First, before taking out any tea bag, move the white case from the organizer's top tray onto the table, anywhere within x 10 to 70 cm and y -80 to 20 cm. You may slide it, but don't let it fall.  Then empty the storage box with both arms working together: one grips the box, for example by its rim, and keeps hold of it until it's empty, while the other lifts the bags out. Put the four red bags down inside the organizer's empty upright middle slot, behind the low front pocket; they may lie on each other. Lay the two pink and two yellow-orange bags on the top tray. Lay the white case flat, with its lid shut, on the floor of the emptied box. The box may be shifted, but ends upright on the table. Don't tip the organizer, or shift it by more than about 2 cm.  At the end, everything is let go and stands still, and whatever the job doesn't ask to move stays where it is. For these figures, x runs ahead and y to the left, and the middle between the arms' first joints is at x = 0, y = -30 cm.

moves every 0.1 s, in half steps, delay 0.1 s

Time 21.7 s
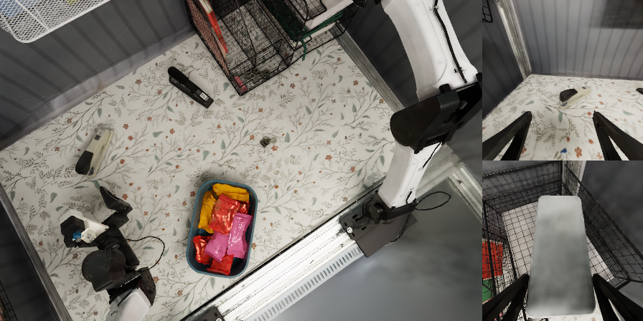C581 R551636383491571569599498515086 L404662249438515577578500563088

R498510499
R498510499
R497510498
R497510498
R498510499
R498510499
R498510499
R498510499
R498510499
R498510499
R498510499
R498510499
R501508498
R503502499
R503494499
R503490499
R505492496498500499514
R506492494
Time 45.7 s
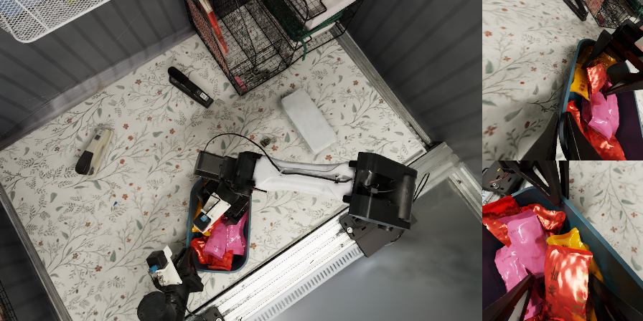C581 R483684239464575445421506561073 L464679218507565575593468519009

R493508493506500501495
R493508493504500500495
R494508494504500500494
R498506496502500501494
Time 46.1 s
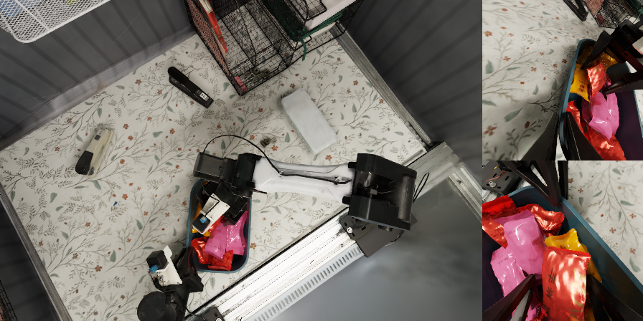C581 R482684239463575446421504561067 L464679218507565575593468519009

R499506497500500500494
R502504497499500497494
R505504496499500497494
R507504497498500496494
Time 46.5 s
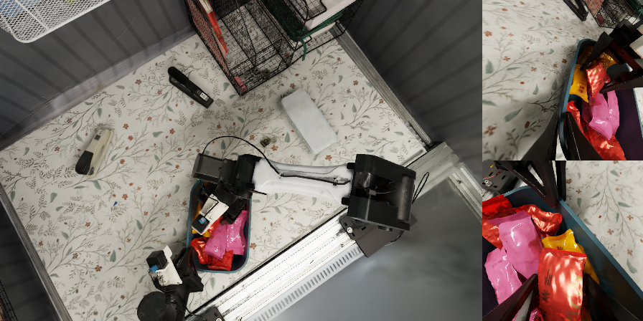C581 R481685239461575447421502561058 L464679218507565575593468519009

R507502497498500496494
R507502497498500496494
R507502497499500497494
R507502497499500497494
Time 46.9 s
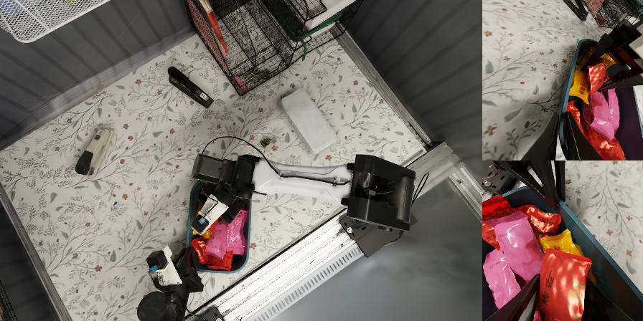C581 R481685239461575447421502561050 L464679218507565575593468519009

R507502497499500497494
R506502499499500497494
R506502499499500497494
R506502499499500497494
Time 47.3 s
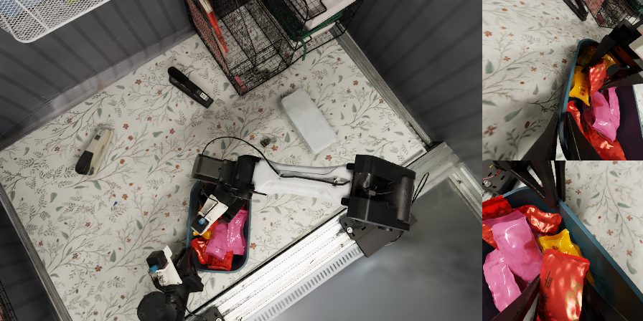C581 R481685239461575447421502561045 L464679218507565575593468519009

R506502499499500497495
R506502499499500497495
R517476496498500492507
R525452494497500486500
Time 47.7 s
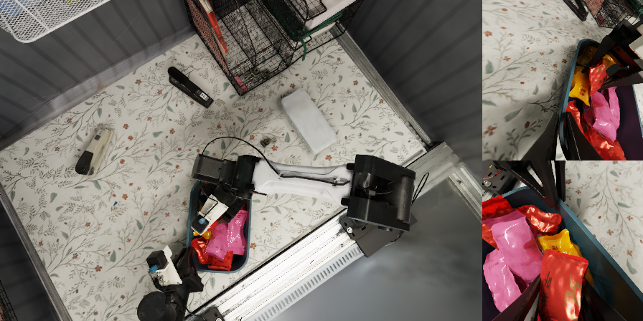C581 R481685239461575447421502561044 L464679218507565575593468519009

R514424497498500492500
R496400500501500503500
R485406502503500511500
R477420507504500519507
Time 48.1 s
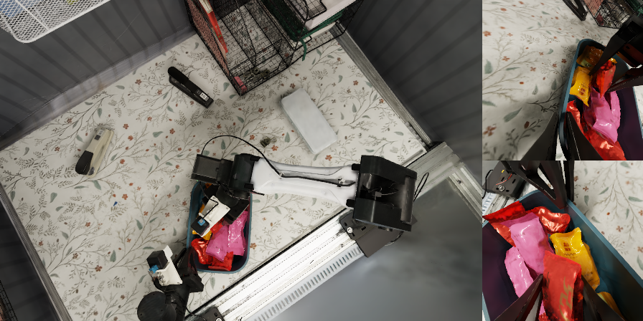C581 R485680237471578445421513560042 L464679218507565575593468519009

R471434512505500522500
R466440517506502525500
R462440516505502527507
R461440518506502528500
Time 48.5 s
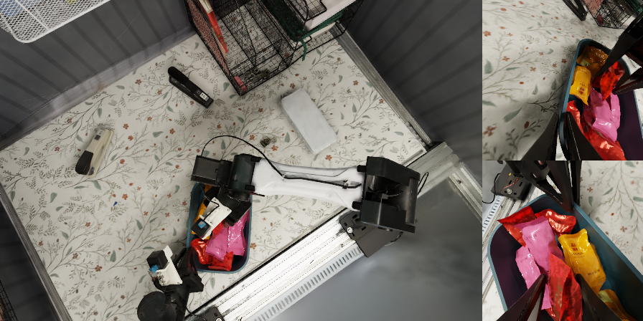C581 R486679236472578444421514560038 L464679218507565575593468519009

R463444517506502525500
R467456515503502521507
R476476511503500514500
R490496505501500506500
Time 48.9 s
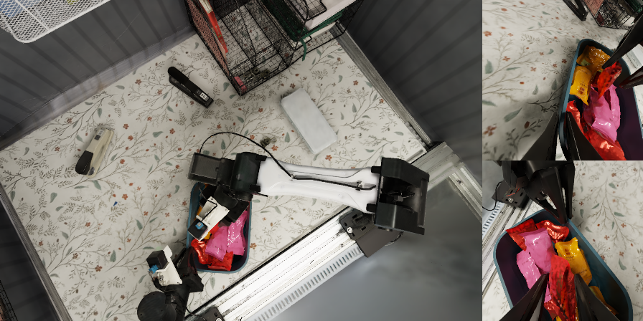C581 R482671237464576446420505560035 L464679218507565575593468519009

R496504502501500503507
R499506502
R502506501
R504508500499500497507
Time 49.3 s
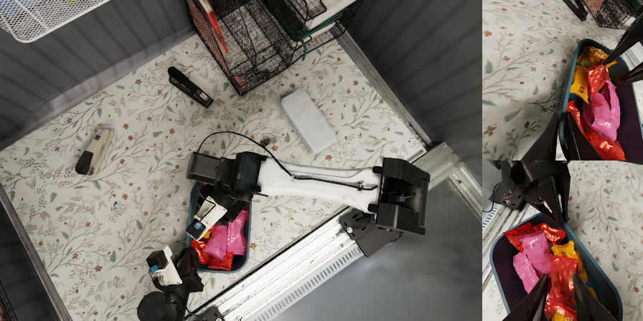C581 R481671237462575446420503560032 L464679218507565575593468519009

R504508500
R504508500
R506508499499500497507
R506508499
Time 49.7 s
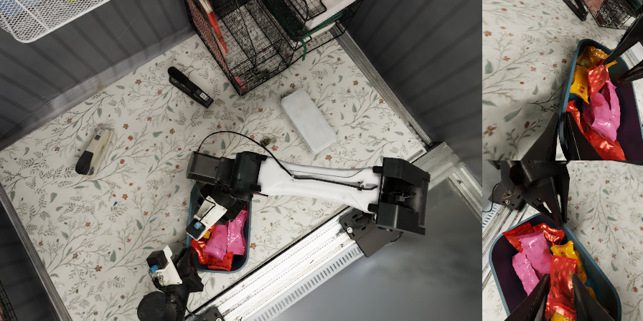C581 R481671237462575446420503561029 L464679218507565575593468519009

R506508499
R503504499499500497507
hold
hold
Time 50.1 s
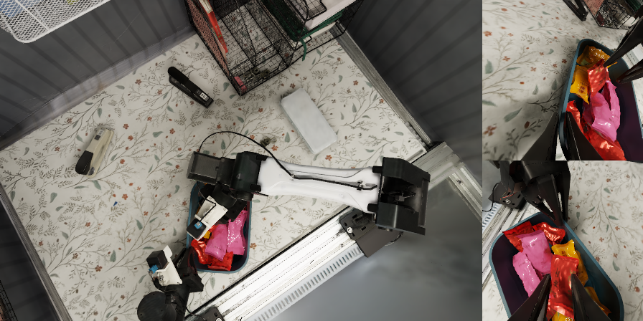C581 R481671237463576446420504561025 L464679218507565575593468519009

R503504499499500497507
hold
hold
R500502500500500500507
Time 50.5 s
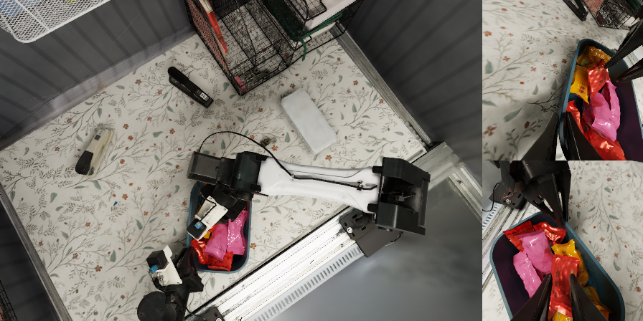C581 R482672237463576446421504561022 L464679218507565575593468519009

hold
hold
R499502502500500500507
hold
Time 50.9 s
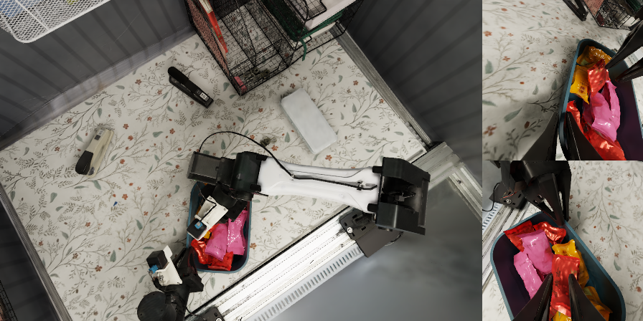C581 R482672237463576446421504561019 L464679218507565575593468519009

hold
R498502499500500500507
hold
hold
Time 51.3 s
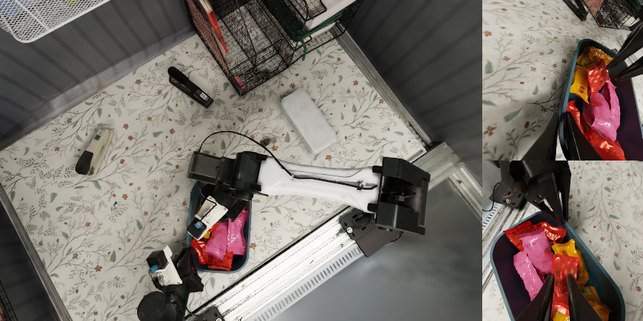C581 R482672237463576446421504561015 L464679218507565575593468519009

R498502499500500500507
hold
hold
R498500499500500500507
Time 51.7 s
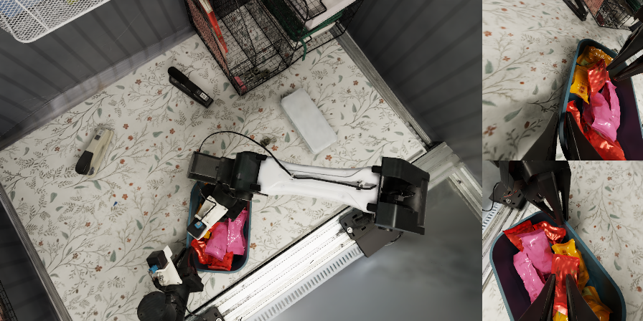C581 R482672237463576446421505561013 L464679218507565575593468519009

hold
hold
R499498502500500500507
hold
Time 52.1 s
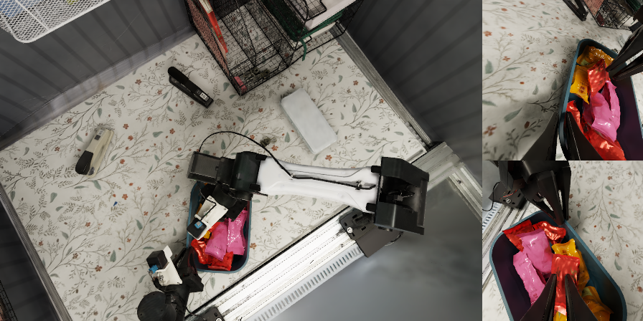C581 R482672237464576446421505561009 L464679218507565575593468519009

hold
R498496499499500502507
R498496499
hold
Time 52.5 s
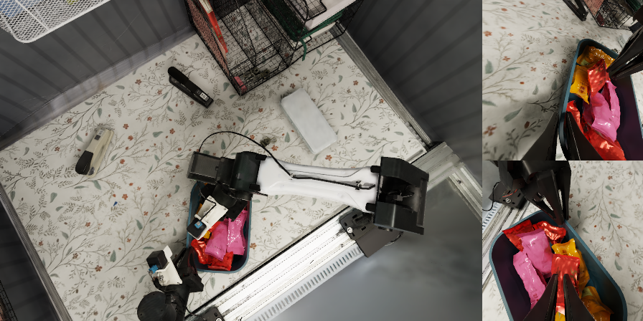C581 R482672237464576446421505561005 L464679218507565575593468519009

R498496499501498503507
R498496499
hold
R498496499500500500507
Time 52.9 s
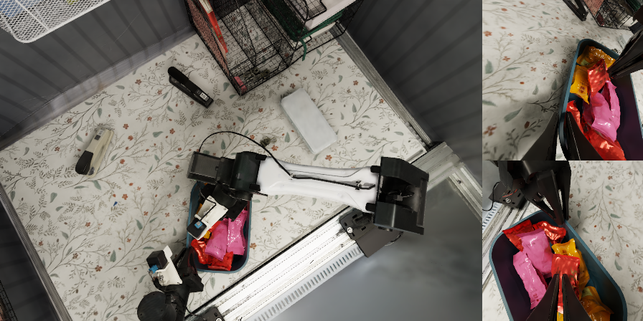C581 R482672237464576446421505561003 L464679218507565575593468519009

hold
hold
R500498500500500500507
hold
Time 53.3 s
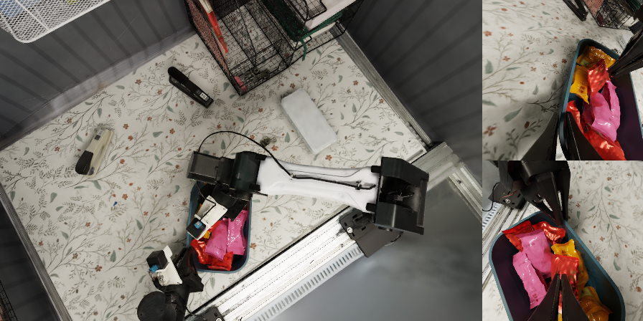C581 R482672237463576446421504561000 L464679218507565575593468519009

hold
R502500501500500500540
R502500501500500500540
R503500499500500500540
R501500498500500500533
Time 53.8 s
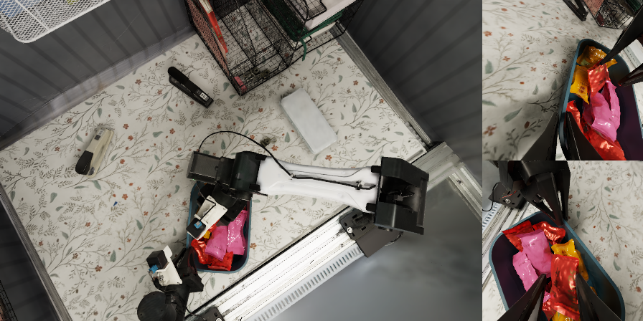C581 R482672237463576446421504561047 L464679218507565575593468519009

R501500498500500500524
R502500501500500500508
hold
hold
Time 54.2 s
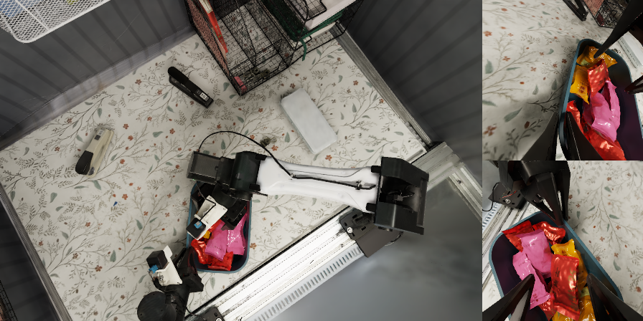C581 R482672237463576446421504561071 L464679218507565575593468519009

hold
R522508528508526484500
R546516559515552469500
R553510571518564467500
R543494571519564474500
R516502546515546483500
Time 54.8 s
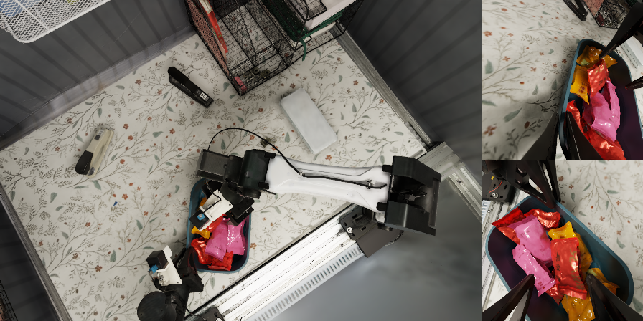C581 R488673244463583459437510577071 L464679218507565575593468519009

R498522522509530489500
R490542505507518493500
R487552499506512494500
R485560490503506495500
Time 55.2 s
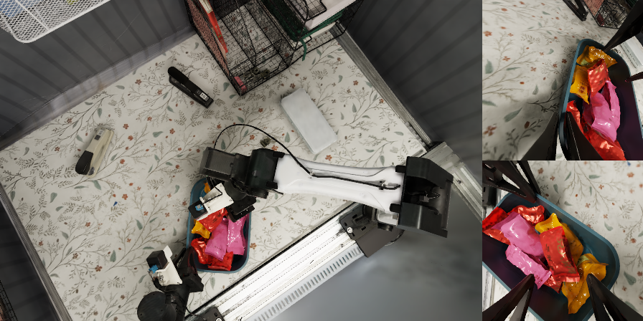C581 R487675246462586465446510584071 L464679218507565575593468519009

R483560489503504495500
R489558491503504495500
R496556491503504495500
R500542493503502495500
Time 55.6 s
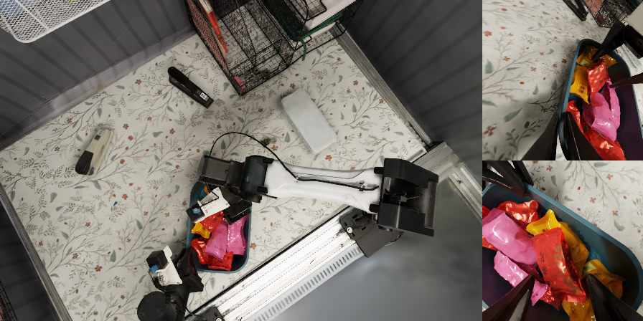C581 R486682244464586465446511584071 L464679218507565575593468519009

R499530497505502496500
R499524502505504496500
R502522501505504496500
R502522501503504495500
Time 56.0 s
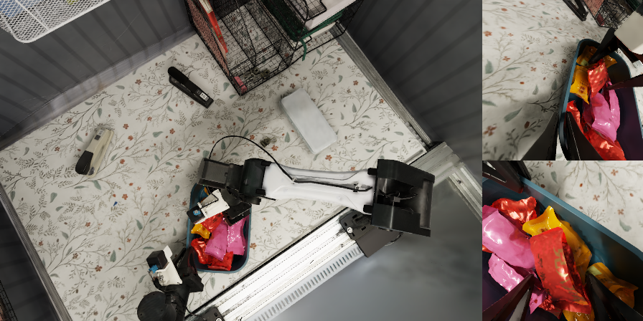C581 R485684243463586465446511584071 L464679218507565575593468519009

R503522502503502495500
R503520502503502495500
R506516501
R506512501
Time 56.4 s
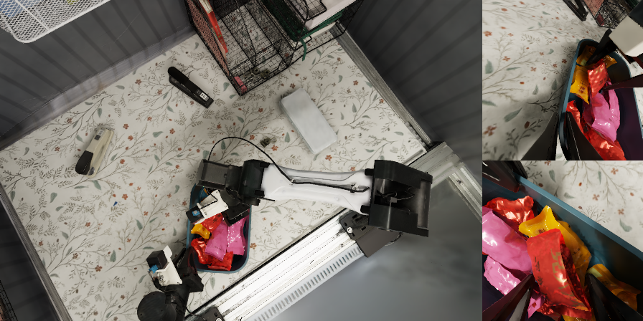C581 R485685243463587466447510584071 L464679218507565575593468519009

R508510503
R508510503
R508510503
R508510503
R508508503
R508508503500502496495
R508508503500502496495
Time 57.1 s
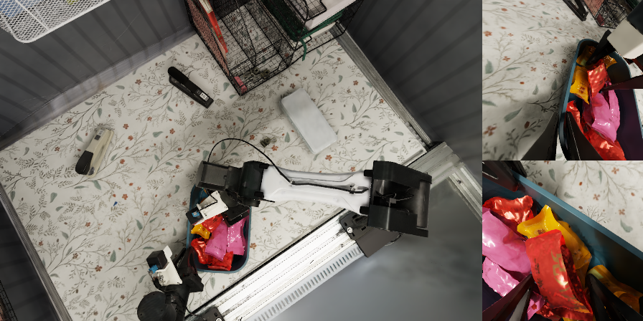C581 R485685243463587467447509584069 L464679218507565575593468519009

R509508501500500496494
R507504500498500496494
R507504500499500497494
R507502497499500497494
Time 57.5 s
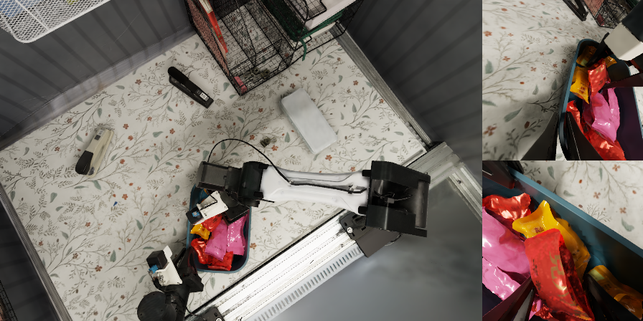C581 R485686243464587467447510584060 L464679218507565575593468519009

R507500497499500497494
R506498499499500497494
R503496499498500499494
R501494498500498500494
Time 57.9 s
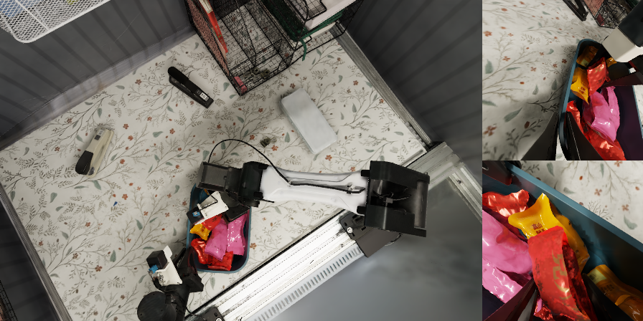C581 R485687243465588467448510585052 L464679218507565575593468519009

R499492497499498502494
R497492498499498502494
R496492500500498504494
R494492499500498504494
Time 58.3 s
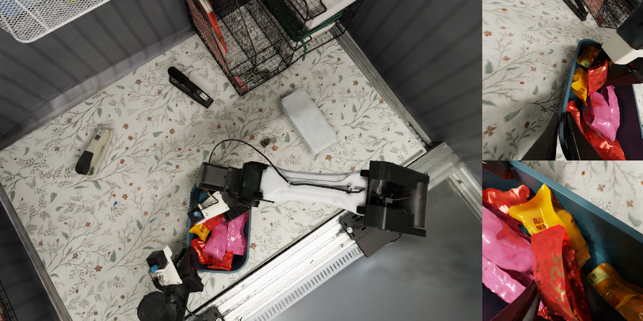C581 R486687243466588467448512585044 L464679218507565575593468519009

R494492499500498504494
R494492499500498504494
R494492499500498504494
R494492499500498504494
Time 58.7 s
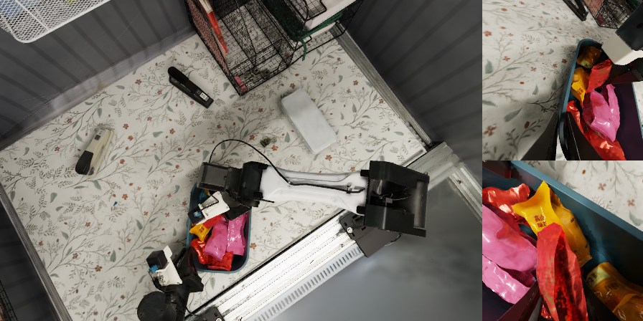C581 R486687243466588467448512584036 L464679218507565575593468519009

R494492499500500504494
R494492499500500504494
R493492500500500504494
R494492501498500503494
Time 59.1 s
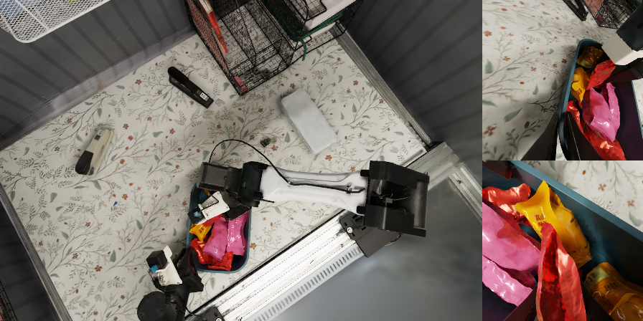C581 R486687243466588467447511584028 L464679218507565575593468519009

R496492500499500502494
R496492500499500502494
R496494500501500503494
R494494501501500503494
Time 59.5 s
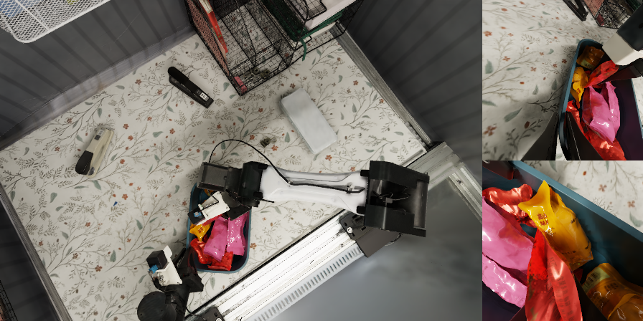C581 R486687243466588466447512584021 L464679218507565575593468519009

R494494501501500503494
R494494501501500503494
R494494501501500503494
R494494501501500503494
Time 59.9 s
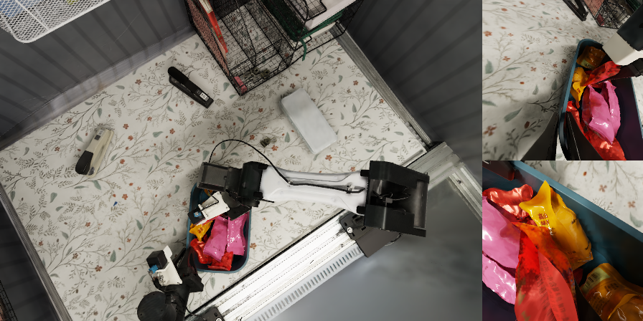C581 R486687243466588466447512584015 L464679218507565575593468519009

R496494502501500503495
R496494502501500503495
R496494502501500503507
R496494502
R496494502
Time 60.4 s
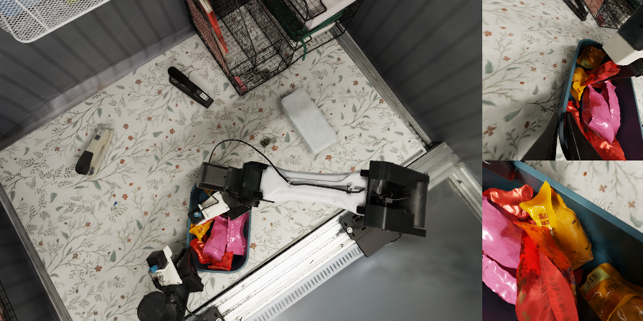C581 R486687243466588466447512584015 L464679218507565575593468519009

R496496502
R496496502
R496498502
R496498502
R497498501
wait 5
R504488500499500497500
R511476502
R520462503498500492500
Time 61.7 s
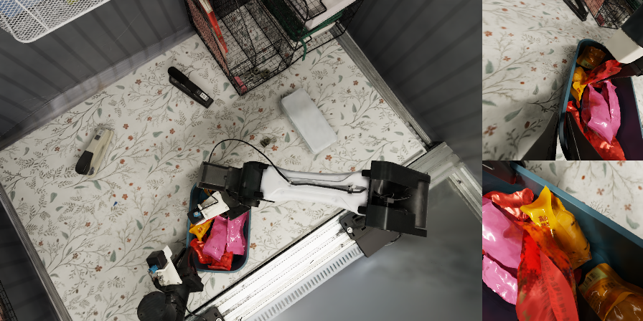C581 R485685243465587466447511584015 L464679218507565575593468519009

R529456502499500487500
R529450502499498487500
R531448500497498489500
R524448503498500492500
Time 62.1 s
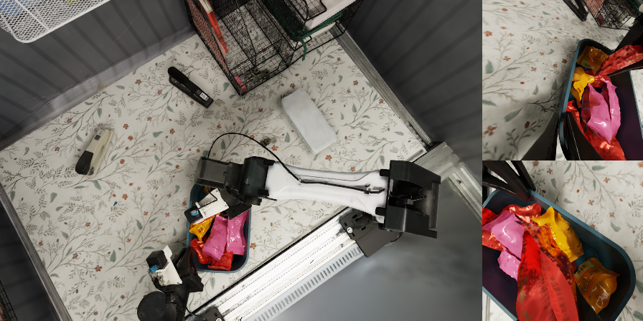C581 R486676244464587467447510584015 L464679218507565575593468519009

R515446507499500497500
R513468501
R515490498497498493500
R520506494496498491500
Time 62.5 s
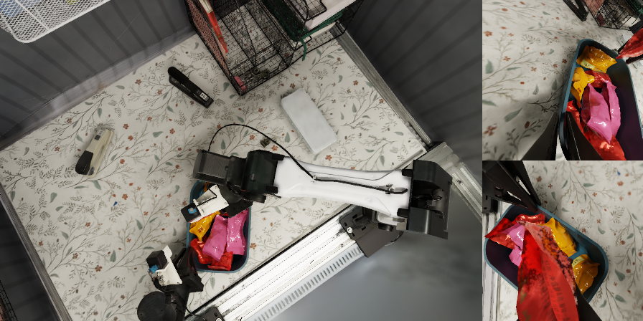C581 R485668246461586468447508585015 L464679218507565575593468519009

R518512494496498491500
R515510495498498492500
R513510494498498492500
R510508495497500493500
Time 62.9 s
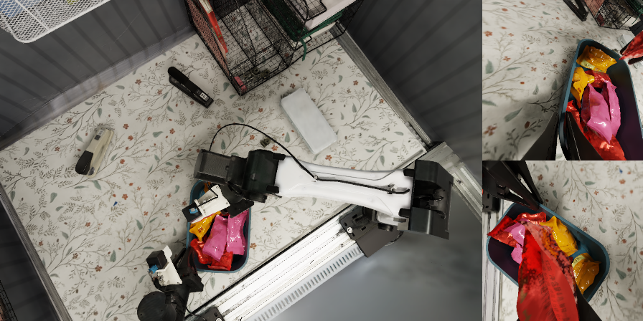C581 R487668246463587467447509584015 L464679218507565575593468519009

R508508495
R504506498
R501506498
R501506498
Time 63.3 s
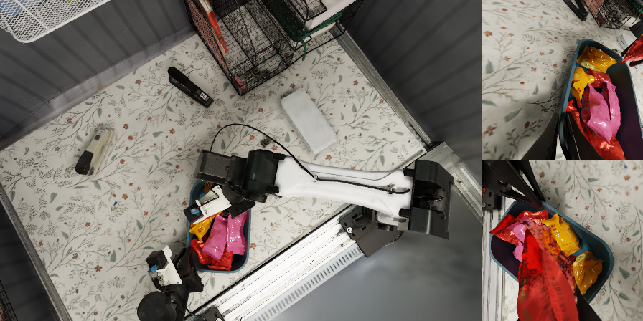C581 R487668245465587467447511584014 L464679218507565575593468519009

R501506498
R500506500
R501506498
R501506498
R500504500
R500504500
R500504500
R500504500
R500504500
R500504500
R500504500
R500504500
R500504500
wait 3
R511488528505516496500
R522476559510534492500
R548468612518562490500
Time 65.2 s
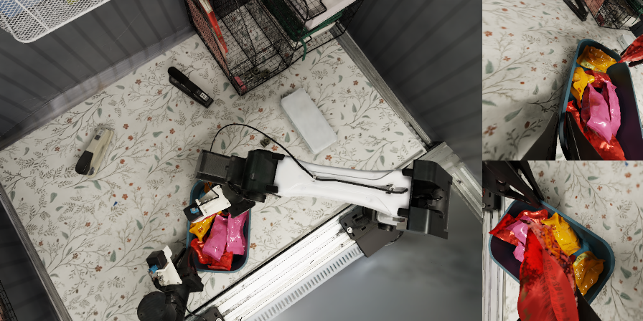C581 R488669247465588468451512587014 L464679218507565575593468519009

R569458654525584490500
R588452680529596492500
R592452689529600492500
R591464694528604489500
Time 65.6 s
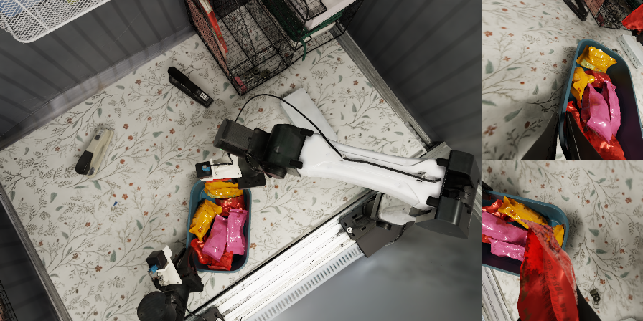C581 R498664272461592494493504600014 L464679218507565575593468519009

R590472695528606489500
R594474696530610493500
R596470697534612498500
R596474690537608502500
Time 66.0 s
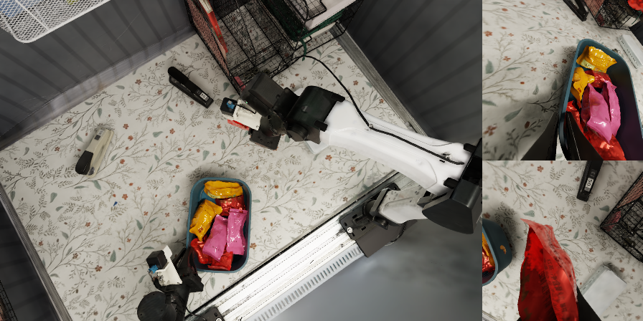C581 R512664301472594521546493589014 L464679218507565575593468519009

R597480684537604502500
R582494674530588497500
R569504668524574496500
R533502658519550496500
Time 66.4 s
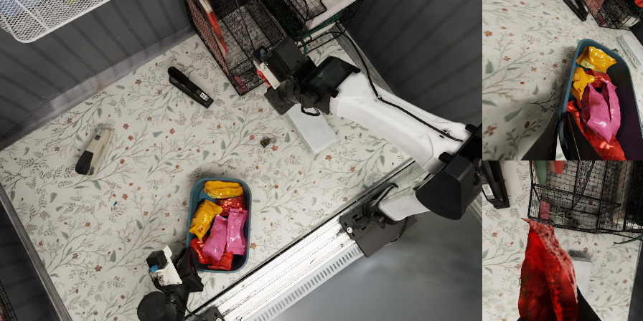C581 R525667326490591539580484558014 L464679218507565575593468519009

R509496645515530498500
R486492632512514496500
R480496622508508495500
R478504611506504494500
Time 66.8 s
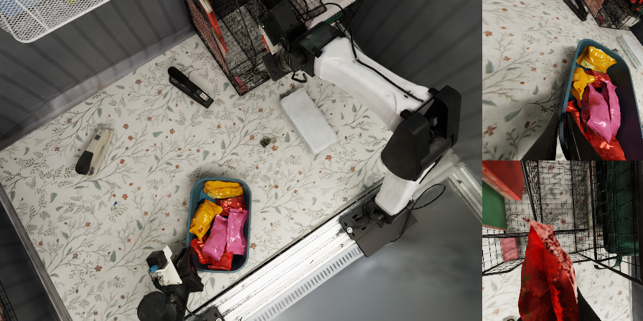C581 R522670349494590544587483546014 L464679218507565575593468519009

R480514603504502493500
R478518588504500493500
R475516578505500496500
R469512575512500500500
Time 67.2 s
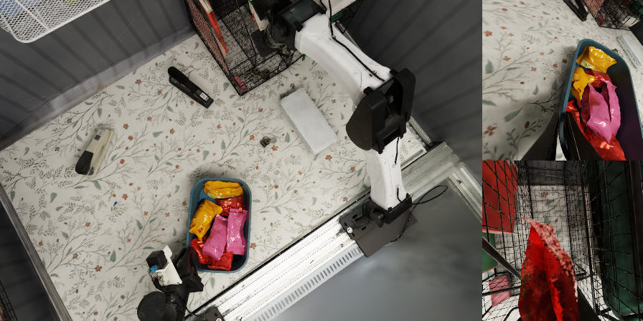C581 R516674365494589546588483545014 L464679218507565575593468519009

R466508578518500504500
R485518550515500502500
R501526524508500498500
R520530498501502494500
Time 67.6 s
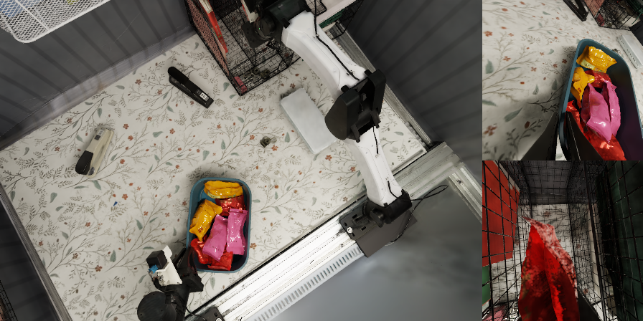C581 R511681372492587548588483545014 L464679218507565575593468519009

R525518490501502494500
R518488497507500497500
R500500500500500500500
R500500500
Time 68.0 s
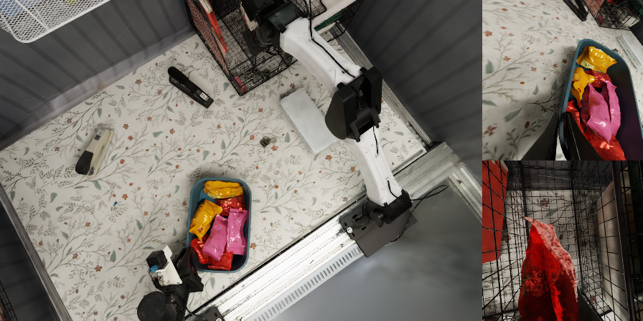C581 R512685372492587548588484545014 L464679218507565575593468519009

R496502500
hold
R504498500
R503498502
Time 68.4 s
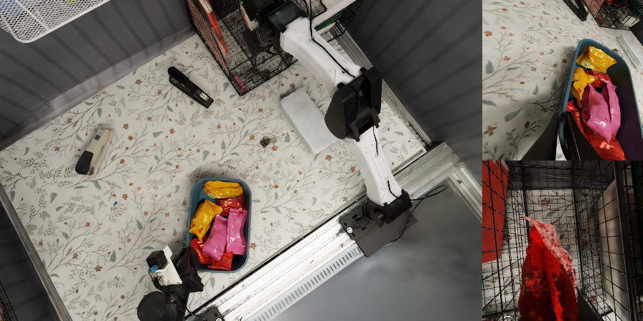C581 R511686372492588546588485545014 L464679218507565575593468519009

R503498502
R503498502
R503498502
R503498502
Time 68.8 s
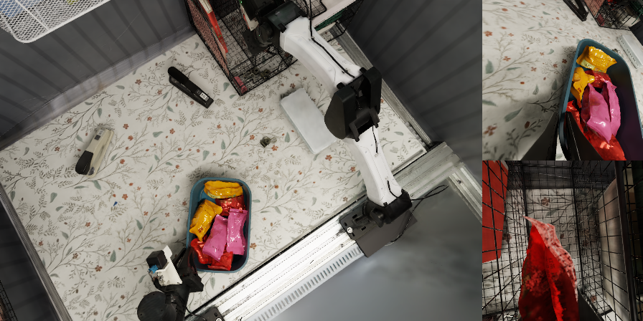C581 R511686371492589546588485545014 L464679218507565575593468519009

R503498502
R511496505
R520496506
R518496504503500499514
R512494500503500499511
R508496498500498500506
